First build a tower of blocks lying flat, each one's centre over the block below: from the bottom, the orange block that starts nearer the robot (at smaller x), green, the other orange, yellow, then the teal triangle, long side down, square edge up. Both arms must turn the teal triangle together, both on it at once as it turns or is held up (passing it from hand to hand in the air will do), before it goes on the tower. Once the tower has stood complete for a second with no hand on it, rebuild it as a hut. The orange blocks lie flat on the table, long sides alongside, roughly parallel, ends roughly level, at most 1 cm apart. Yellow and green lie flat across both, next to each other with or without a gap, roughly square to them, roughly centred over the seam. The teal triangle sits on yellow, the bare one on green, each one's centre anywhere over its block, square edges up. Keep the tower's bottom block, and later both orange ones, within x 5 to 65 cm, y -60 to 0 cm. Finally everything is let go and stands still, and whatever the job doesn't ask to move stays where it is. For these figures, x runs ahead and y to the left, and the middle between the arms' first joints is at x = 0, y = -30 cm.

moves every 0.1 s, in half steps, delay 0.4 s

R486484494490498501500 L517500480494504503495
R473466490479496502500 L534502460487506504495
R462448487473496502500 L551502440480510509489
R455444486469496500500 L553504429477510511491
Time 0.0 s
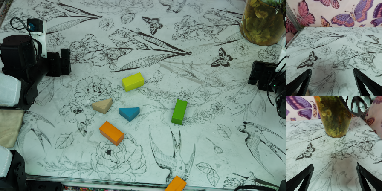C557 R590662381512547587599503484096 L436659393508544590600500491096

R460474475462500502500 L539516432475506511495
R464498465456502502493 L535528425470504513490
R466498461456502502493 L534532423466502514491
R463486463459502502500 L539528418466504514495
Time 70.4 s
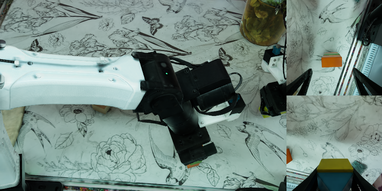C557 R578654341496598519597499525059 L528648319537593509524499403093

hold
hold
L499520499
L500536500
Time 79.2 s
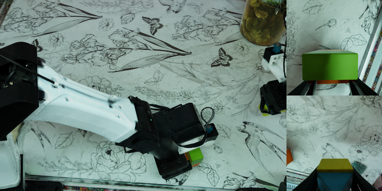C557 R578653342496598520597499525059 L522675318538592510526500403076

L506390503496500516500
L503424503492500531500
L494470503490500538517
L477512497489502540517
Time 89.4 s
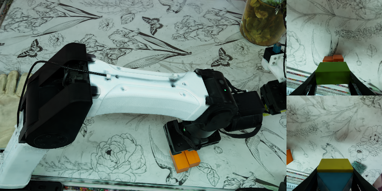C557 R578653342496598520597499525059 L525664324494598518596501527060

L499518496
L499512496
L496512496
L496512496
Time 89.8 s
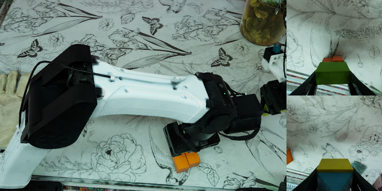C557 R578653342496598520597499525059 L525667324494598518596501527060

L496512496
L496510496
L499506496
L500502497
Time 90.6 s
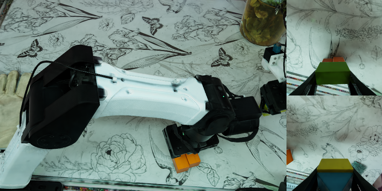C557 R578653342496598520597499525059 L525668324494598518596501528060

hold
L499504499499500499504
L499506499
L499506499500500500518
L499504499499500501517
L499472501500500503512
L504438504
R491498494 L499408510
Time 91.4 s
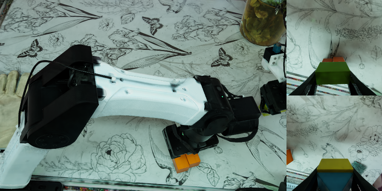C557 R578653342496598520597499525059 L525668323495598517596500528066

R480496489 L492392514
R477494486 L479402516501500501500
R469492478 L453422527500500500500
R466492472 L432438543497500497500
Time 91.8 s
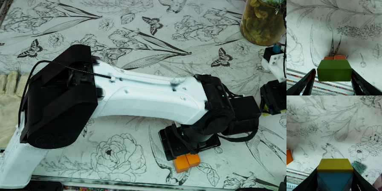C557 R578653342496598520597499524059 L525665323495599516596501528077

R460494469497500500490 L418452557
R453500462 L418466560497502494500
R446502455494504497490 L430476557497504492500
R443504452494504497490 L438482554497504492500
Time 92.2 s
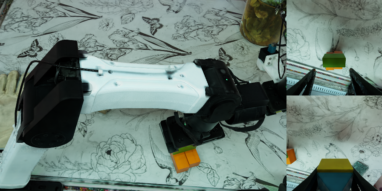C557 R573652340495598521596499526059 L521657324493599514596502529077

R440506447494506497490 L442482558499506490500
R442510445493510496490 L442484558500506489500
R440512447494510494490 L441486557500506489500
R442514448494512494490 L439486558500508489505
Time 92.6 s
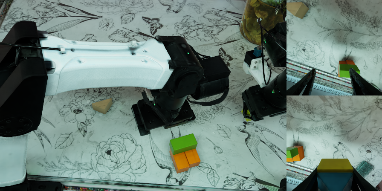C557 R563651336494598520595499531059 L506656332492599508595505532077

R442518451494512494490 L441488560500508489505
R440518455497514494490 L439490558500508489500
R439518459499514496490 L439494558500508489500
R440518466501512496490 L444494554501508490500
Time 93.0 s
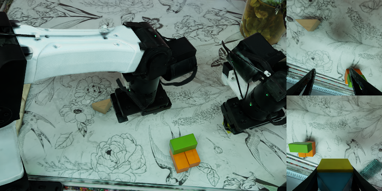C557 R551651328494598518594499534059 L495658340493600504594505533079

R443514475503512500490 L452494551503510492500
R452508486504512501490 L463490543504510493500
R460508492506510503490 L472490537506510491500
R467510496506508503490 L476488533507508493500
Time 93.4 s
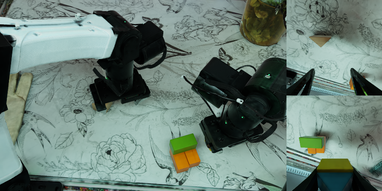C557 R542655320498599514594497534059 L485660347495600499594505535082

R472510494506506500490 L479488530506506494500
R477510497506504500490 L482486530507506496500
R480508497 L486486528507506496500
R483506500 L486488526507504496500
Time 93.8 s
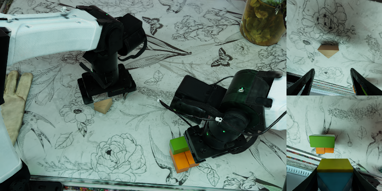C557 R534658315498599513595497531059 L477663352497600496594504533082

R484506499 L485488524507504496500
R484508499 L485490524506504497500
R487508499 L486488523506504497500
R490504501 L492486520507504499500
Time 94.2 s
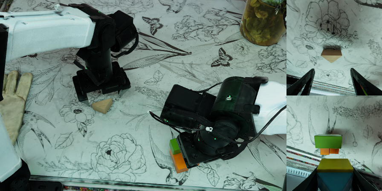C557 R531659314499599514595497530059 L475663354499600495595503533082

R496500504 L494486517507502499500
R499500504 L497486514507502499500
R499500504 L497486514507502499500
R499500504 L497486514507502499500
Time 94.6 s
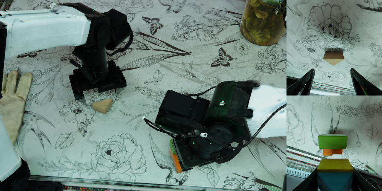C557 R529661313498599514595497530059 L473664355500600495595502532082

R500500503 L497484514507502499500
L497484514507502499500
L499484513507502499500
L500486511506500500500
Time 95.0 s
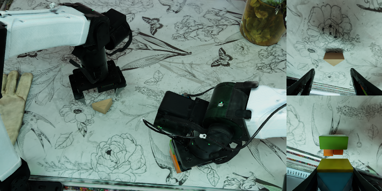C557 R529661313498599515595497530059 L473664355500600495595502532082

L501490510
L500494508
L499496504
hold
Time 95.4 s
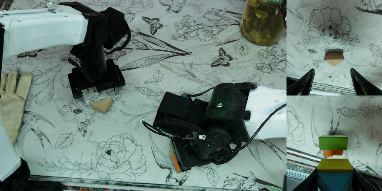C557 R529661313499599516595496530059 L472663356501600496595501531082

hold
hold
hold
hold
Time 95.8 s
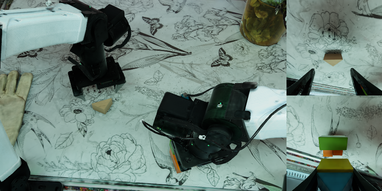C557 R529661313499599516595496530059 L472662357501600498595500531082

hold
hold
hold
hold
R497512503 L501522499
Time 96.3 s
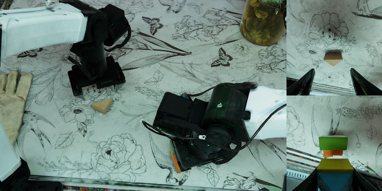C557 R529661313499599516595496530059 L472662357500600498595500531082

R494522506 L500540497
R493530507500502500490 L500552497
R497532506 L499558493
R503530506500504500490 L500552497
R508528503 L501546499
R510526501 L501542499
R511526500 L500540497
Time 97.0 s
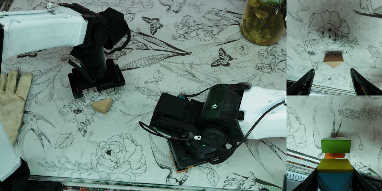C557 R526663314498599517595497530059 L472666357500600498595500531082

R511526500 L500542494
R511526500 L499542493
R513526499 L499540493
R513522499 L499534493
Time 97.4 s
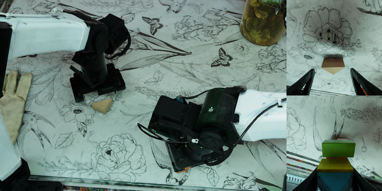C557 R526665315497599517596498529059 L472669357501600499595500531082

R514518500 L499528493
R514514500 L497524492
R514512500 L496524490
R516514499 L496524490
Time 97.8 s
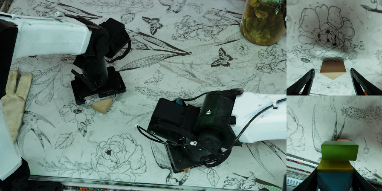C557 R526667315497599517596498529059 L472672358501600499595499531082

R516514499 L497520492
R514510497 L499510496
R508506500
R504502501
